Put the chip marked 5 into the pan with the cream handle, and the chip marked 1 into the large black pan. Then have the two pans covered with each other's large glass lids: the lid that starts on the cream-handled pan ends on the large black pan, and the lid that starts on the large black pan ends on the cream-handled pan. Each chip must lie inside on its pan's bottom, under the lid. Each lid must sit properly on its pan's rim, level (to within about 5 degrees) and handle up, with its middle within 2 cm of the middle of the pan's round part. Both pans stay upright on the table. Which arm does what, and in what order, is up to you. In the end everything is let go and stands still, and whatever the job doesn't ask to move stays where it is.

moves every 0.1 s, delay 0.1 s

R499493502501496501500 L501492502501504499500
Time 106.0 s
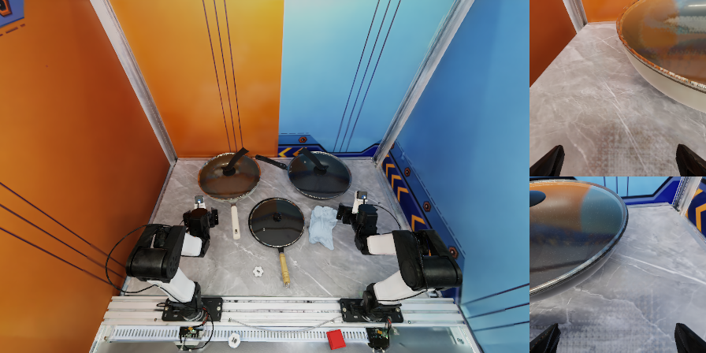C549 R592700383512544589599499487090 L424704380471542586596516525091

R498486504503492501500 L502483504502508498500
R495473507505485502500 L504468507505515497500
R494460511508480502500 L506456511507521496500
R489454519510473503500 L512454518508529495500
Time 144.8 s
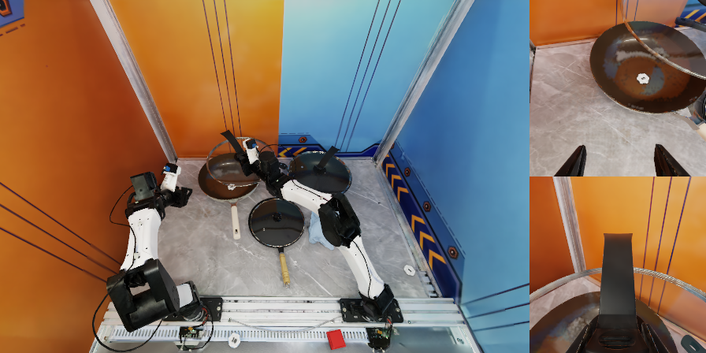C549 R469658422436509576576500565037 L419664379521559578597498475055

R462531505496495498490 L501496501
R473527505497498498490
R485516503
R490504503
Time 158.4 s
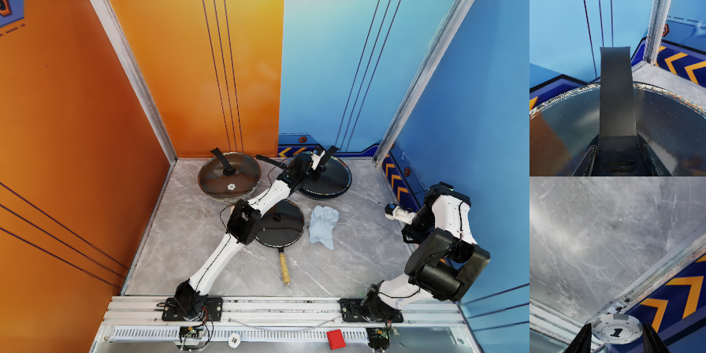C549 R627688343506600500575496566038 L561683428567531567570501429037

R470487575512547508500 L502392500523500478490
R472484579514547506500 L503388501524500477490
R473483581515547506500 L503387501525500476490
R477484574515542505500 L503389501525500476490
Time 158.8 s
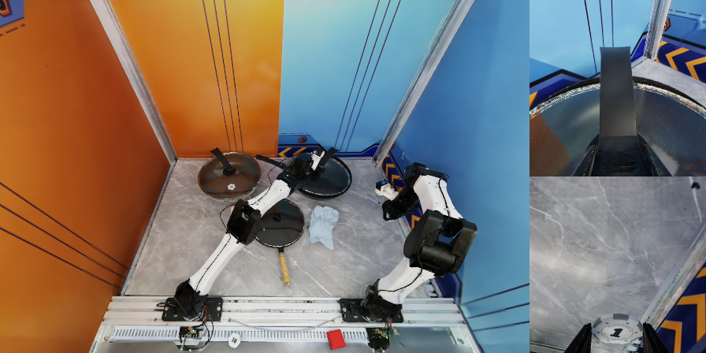C549 R618687364501600505595498533038 L560683428567533567571500429037

R481486565514537505500 L502399501524501478490
R487487549511529504500 L501407500522501480490
R490486539510523503500 L501412499521501481490
R493487526508515502500 L502417498520501482490
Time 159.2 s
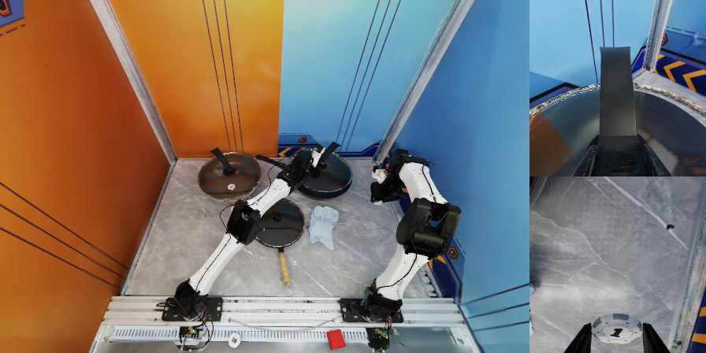C549 R613687380501599511600499504038 L561678429568528568571500429037

R495488518507509501500 L502424498519501484490
R497488513506505501500 L501436499517501486490
R498489513506503500500 L501454501514501488490
R498489513506502500500 L502474501510501492490
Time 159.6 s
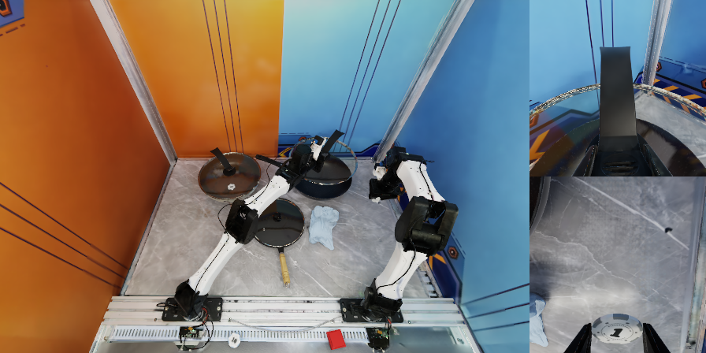C549 R612686383501599513600500492038 L561661429570514570571500429037

R498489513506501500500 L503491502506500495490
R498490511506501500500 L503503502503500498490
R498494508504500500500 L502507503
R498497504 L502506503
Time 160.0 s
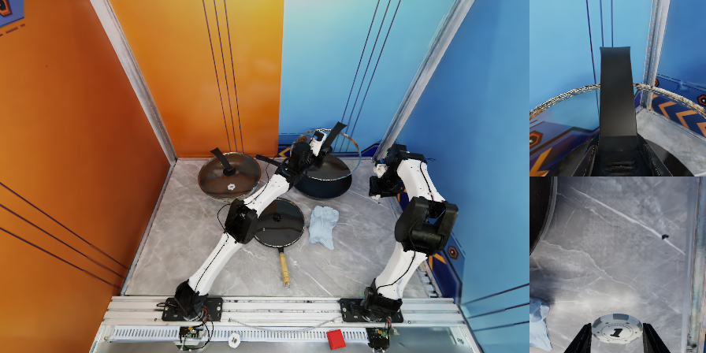C549 R612684385502599517600500490038 L561655429570507571571501429037

R499497502 L502506503
R500498501 L502506502
R500498501 L502505502
L502505502
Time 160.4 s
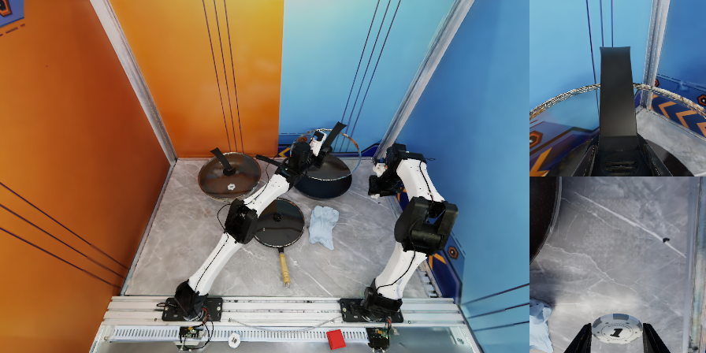C549 R612684386501598518600500490038 L561655429570507571571501429037

L502505502
L502504502
L502504502
L502503502
L502501502502500498490
L501497501503500497490
L500491500504500497490
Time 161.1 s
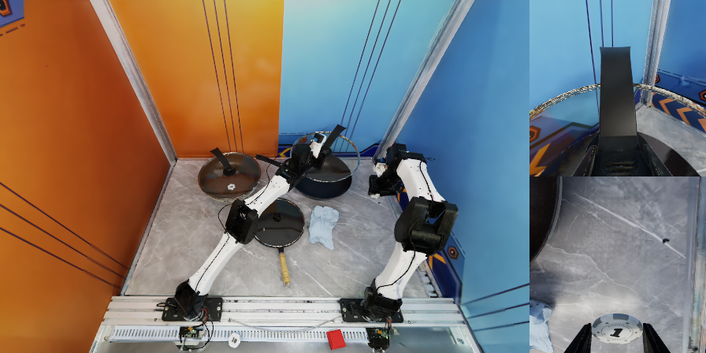C549 R612684386501598518600500490038 L562659429570509571571501429037

L500484499504500496490
L500483499504500496490
L499483499504500496490
L482481499504497496490
L464480498504495497490
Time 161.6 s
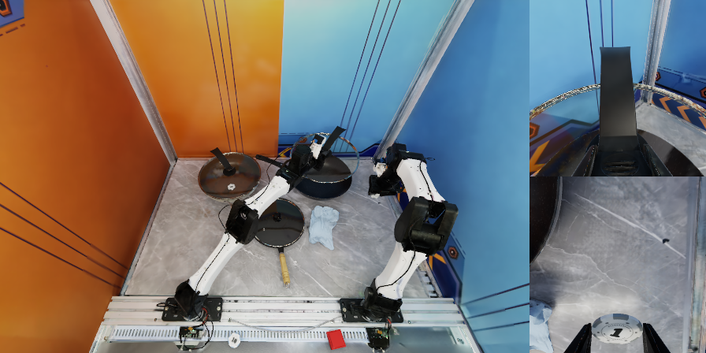C549 R612684386501598518600500490038 L562661429570509571571501429037

L437474496503490498490
L415450500506486495490
R487501510501497500500 L400422505512482491490
R474502522502495500500 L394402509517480488490
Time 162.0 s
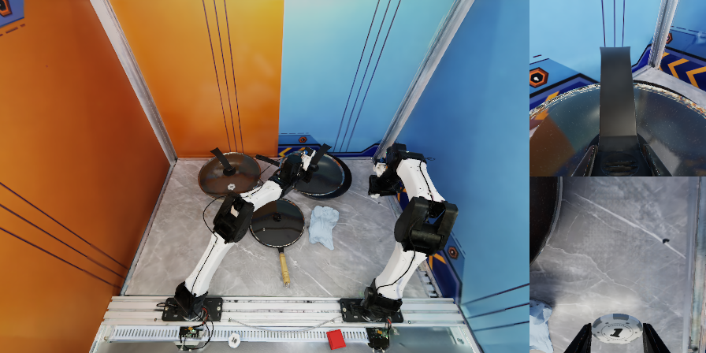C549 R612684386501598518600500490038 L550678425566527570573499432037

R454505538503491500500 L395397508519479487490
R442512549503489501500 L400407503517481489490
R437519554502488501500 L417428498514484491490
R437520554502489501500 L433451495509488494490
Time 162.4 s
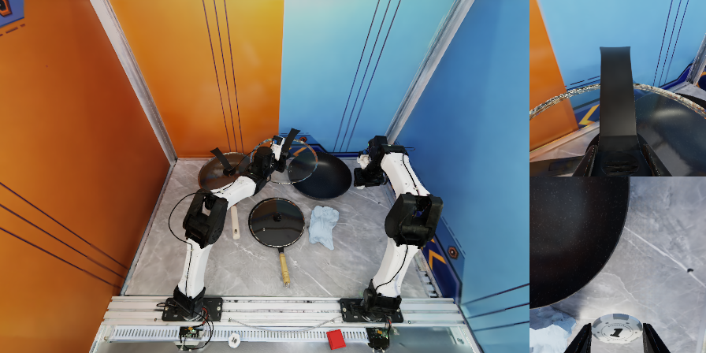C549 R596682399499597524600500503038 L513659428549518585587501450037

R442528552502491500500 L454471495506492496490
R445537548501493500500 L467484495503494497490
R454557539498497500500 L483488495502497498490
R462572534497500499500 L492485494503499497490
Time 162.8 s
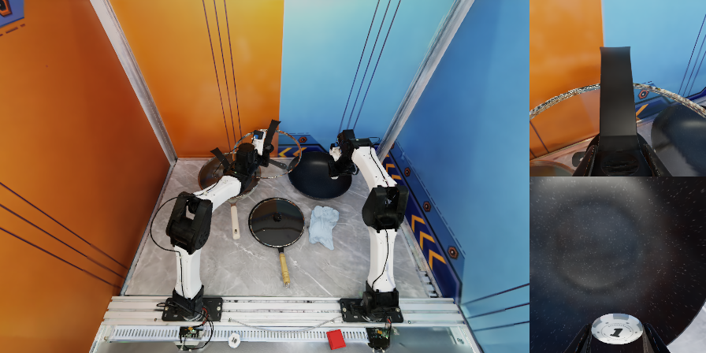C549 R574688417495596529599501517038 L497654429540515590591501459037

R477572522497502499500 L496479494505500497490
R487564518499503499500 L497477494505500497490
R498544513501503499500 L497477494505500497490
R503534510502503499500 L497477494505500497490
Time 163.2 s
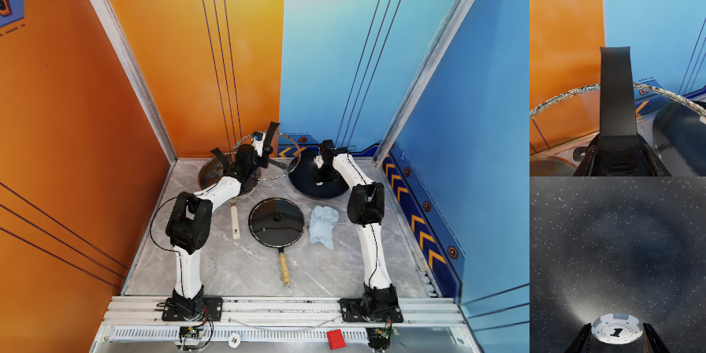C549 R563707423493597524598502519038 L497655429540516590591501460037

R506527505500503498500 L497478495505500497490
R507523502499503498500 L498481496504500497490
R507518501499502498518 L499487498504500498490
R507519500498502498518 L500495500
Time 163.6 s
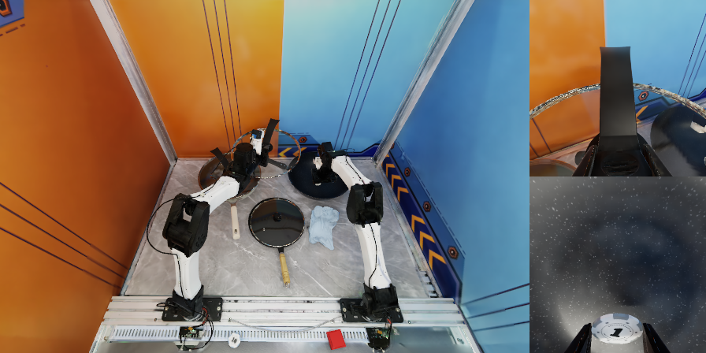C549 R563711425493596528598502518041 L496650427540513591591500460037

R507519498497502498512
R507519497497502498500 L500501502
R506518497497502498500 L501499503
R505514497497501498500 L501497503
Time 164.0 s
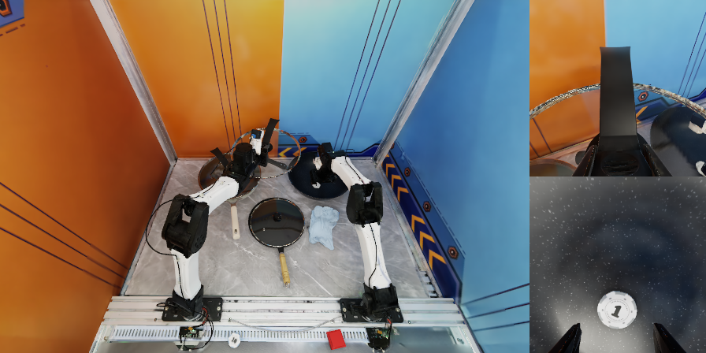C549 R563711426493596528598502518056 L496650427540513591591500460037

R504494497500500499500 L501497503
R504474497503500500500 L501496503
R507438493507500501500 L501497503
R510403491511500502500 L501496503
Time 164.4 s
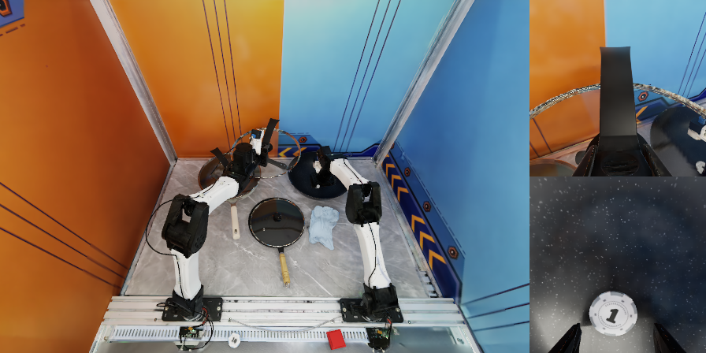C549 R564717424495597525599501517056 L496650427540513591591500460037

R518375482519499503500 L501496502
R525365474524498505500 L501496502
R538388452529496506500 L501496502
R546414442533494507500 L501496502
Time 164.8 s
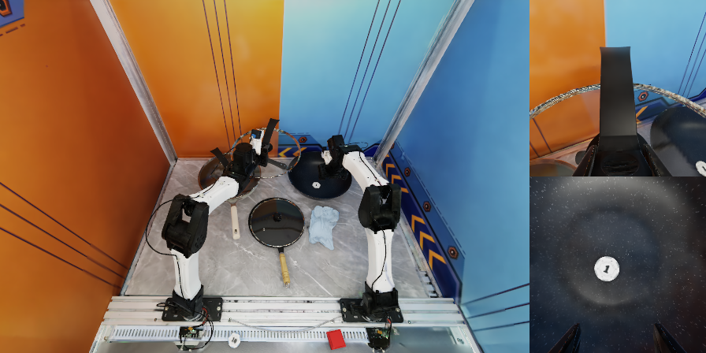C549 R570689416494593536599500516056 L496650427540513591591500460037

R550439434536492508500 L513498503502502499490
R549440442541490508500 L526501503501504499490
R538439458541488507500 L549505504501507500490
R528439468539487505500 L568506503500511500490
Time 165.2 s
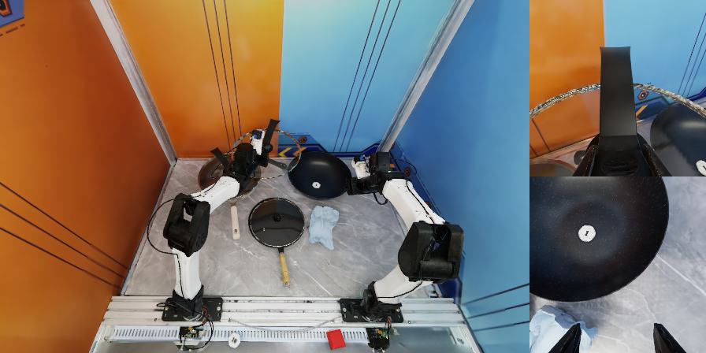C549 R590676389488581557599504515056 L498652428541514590591500459037

R513448481532486503500 L583506500500513500490
R505461484524487501500 L586506497499515501490
R496470492517488500500 L583506498499514501490
R492475497513491500500 L577507500498513501490
